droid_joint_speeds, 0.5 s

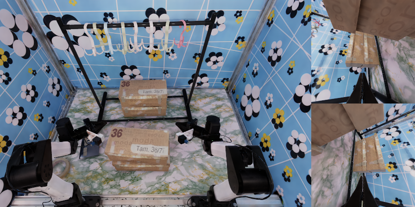R joints 2 86 28 37 -53 -88, 344 -163 150, 54 81 -23, 40 -2 91, 0. L joints 12 90 28 42 64 96, 350 226 151, 59 -79 -16, -27 0 -96, 0. Camera -118 -51 879, 64 1 -77, 0 -100 -1

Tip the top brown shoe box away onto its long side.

[0.05, -0.63, -0.32, -0.51, 0.08, 0.06, 1.00, 0.15, -0.46, -0.29, -0.52, 0.16, 0.23, 1.00]
